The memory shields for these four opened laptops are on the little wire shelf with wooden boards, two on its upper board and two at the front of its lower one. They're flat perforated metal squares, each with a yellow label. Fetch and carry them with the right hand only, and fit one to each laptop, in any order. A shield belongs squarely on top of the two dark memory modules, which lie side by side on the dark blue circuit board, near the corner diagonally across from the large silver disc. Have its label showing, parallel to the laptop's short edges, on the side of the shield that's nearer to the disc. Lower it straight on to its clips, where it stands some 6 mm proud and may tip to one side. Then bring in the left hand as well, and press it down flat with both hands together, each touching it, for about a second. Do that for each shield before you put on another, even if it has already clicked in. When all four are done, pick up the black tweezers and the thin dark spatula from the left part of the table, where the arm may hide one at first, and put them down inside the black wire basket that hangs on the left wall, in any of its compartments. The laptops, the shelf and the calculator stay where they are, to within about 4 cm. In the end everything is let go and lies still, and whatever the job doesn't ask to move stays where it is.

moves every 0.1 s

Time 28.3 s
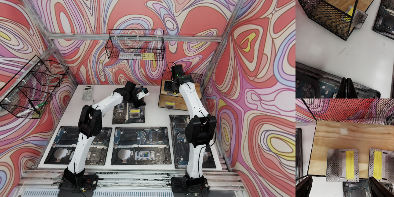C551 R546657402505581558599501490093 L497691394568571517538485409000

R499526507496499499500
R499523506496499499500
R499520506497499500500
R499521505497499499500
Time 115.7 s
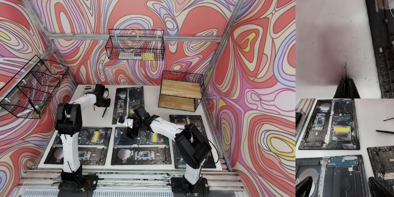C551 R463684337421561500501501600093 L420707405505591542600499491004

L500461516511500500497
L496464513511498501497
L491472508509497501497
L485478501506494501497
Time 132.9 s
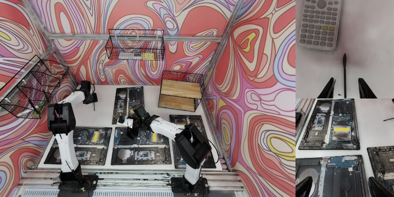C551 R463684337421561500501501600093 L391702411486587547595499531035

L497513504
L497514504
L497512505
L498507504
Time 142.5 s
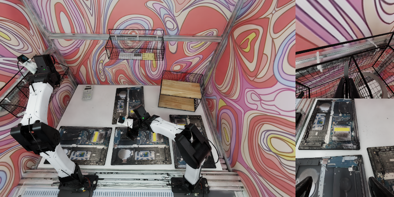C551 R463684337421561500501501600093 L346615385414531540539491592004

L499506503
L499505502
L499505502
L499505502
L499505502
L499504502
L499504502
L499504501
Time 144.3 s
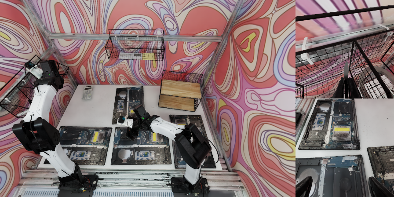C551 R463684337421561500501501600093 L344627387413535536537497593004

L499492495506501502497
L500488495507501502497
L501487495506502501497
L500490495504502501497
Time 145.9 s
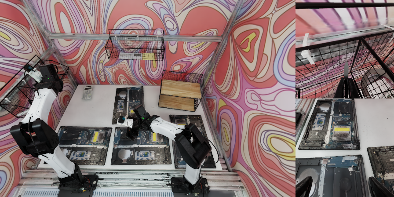C551 R463684337421561500501501600093 L342628386413531539538491592004

L502499498
L502499500
L502499500
L501499501
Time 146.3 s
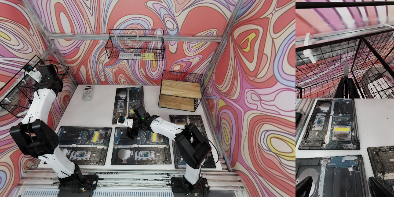C551 R463684337421561500501501600093 L342628385414532539538492592004

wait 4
L500499500501500501514
L500499500501499501512
L500499500500499500509
hold
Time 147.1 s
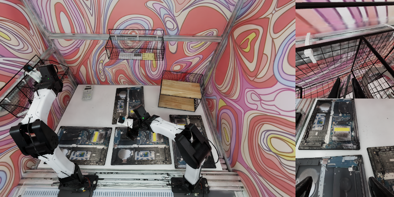C551 R463684337421561500501501600093 L342628385414532539538492592016

hold
hold
L499493500
L500488500
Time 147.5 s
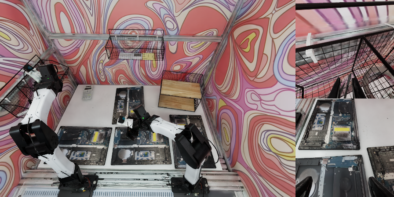C551 R463684337421561500501501600093 L342628385414533539538493592016

L501480501
L502478501
L507480499
L512485499
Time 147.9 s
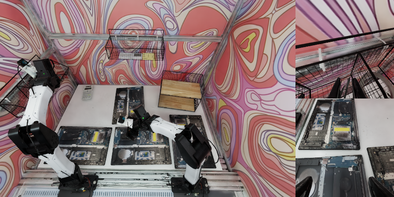C551 R463684337421561500501501600093 L344618384413531539538491592016

L521493499
L526495497
L532496493
L536493489
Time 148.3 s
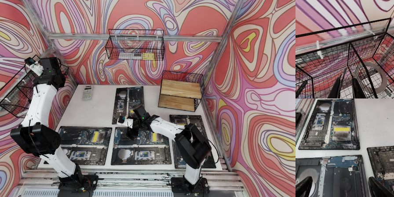C551 R463684337421561500501501600093 L353618384414534539540496591016

L538490485504497500540
L535488482505497501540
L523490483505496501540
L518497485504496500540
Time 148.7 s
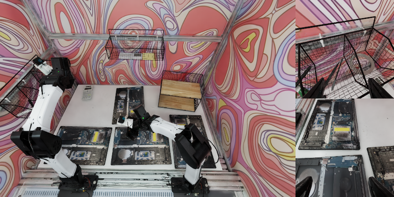C551 R463684337421561500501501600093 L365615381415532541542495591065

L515502489503496500529
L514505490502496500510
L514503492502497500500
L508500492502497500500
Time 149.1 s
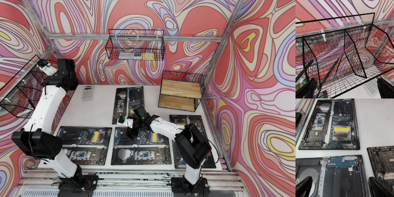C551 R463684337421561500501501600093 L370617379414533540540495591094

L506499492503497500500
L505498492503497500500
L507498493503497500500
L508498493503498500500
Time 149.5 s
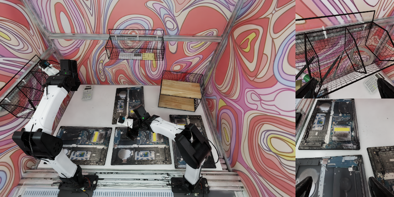C551 R463684337421561500501501600093 L372618378414533539539495592094

L508497494503498500500
L506496494503498501500
L503495494504498501500
L501495495504498501500
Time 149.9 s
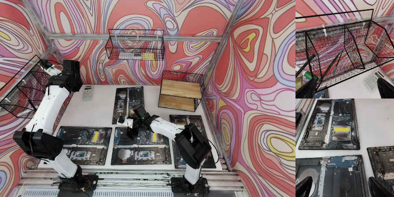C551 R463684337421561500501501600093 L375618377414533539540495592094

L499496495504498500500
L499496497504498500500
L499496497503498500500
L499496497503498500500
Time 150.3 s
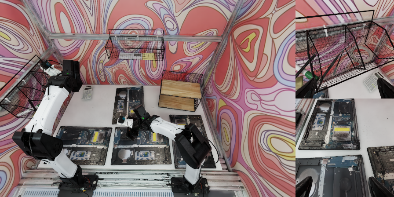C551 R463684337421561500501501600093 L374618377414533539539494592094

L499497497
L500497498
L500497498
hold
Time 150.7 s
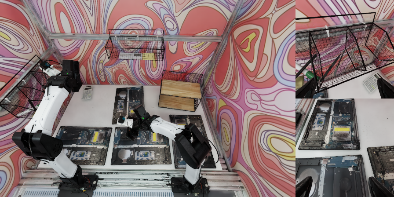C551 R463684337421561500501501600093 L374617376413532538538492592094

hold
hold
hold
hold
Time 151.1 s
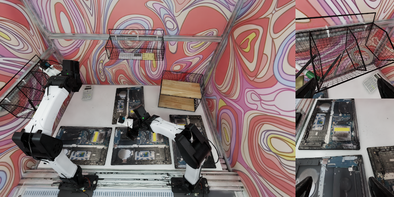C551 R463684337421561500501501600093 L374617376413532538538492592094

hold
hold
hold
hold
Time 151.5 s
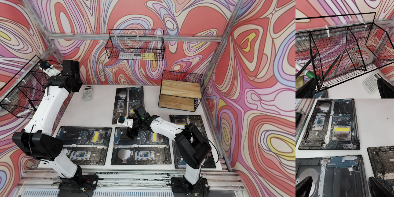C551 R463684337421561500501501600093 L374617376413532538538493592094

hold
hold
hold
hold
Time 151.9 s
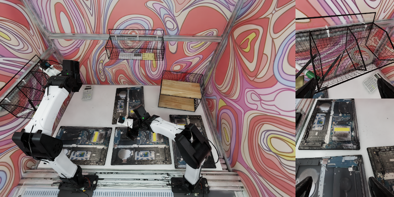C551 R463684337421561500501501600093 L374617376413532538538493592094

done
